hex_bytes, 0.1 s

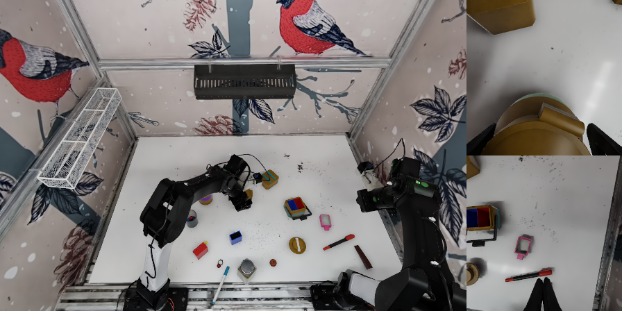R 422 692 375, -7 91 40, 99 0 17, 0. L 35 847 476, 38 91 16, 40 -1 -92, 90. Camera 883, -1 77 64, 100 1 0

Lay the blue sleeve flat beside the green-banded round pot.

800800800800800800FFF7D482A7307EE7CA7E0000
